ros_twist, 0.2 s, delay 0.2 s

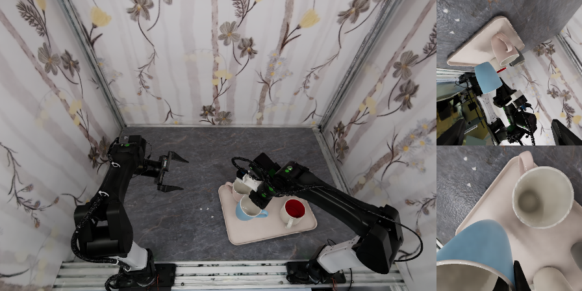R 223 -89 154, 15 23 -96, 77 -64 -3, 7. L 284 181 231, 8 -88 -47, 87 -17 46, 93. Camera -130 70 900, 63 -3 -77, -2 -100 2

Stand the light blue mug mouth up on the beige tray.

right_twist: {linear: {x: -0.004, y: -0.013, z: -0.064}, angular: {x: -0.07, y: 0.03, z: -0.01}}
right_gripper: {position: 0.000}
left_twist: {linear: {x: 0.000, y: 0.002, z: -0.011}, angular: {x: 0.02, y: 0.01, z: 0.01}}
left_gripper: {position: 0.094}
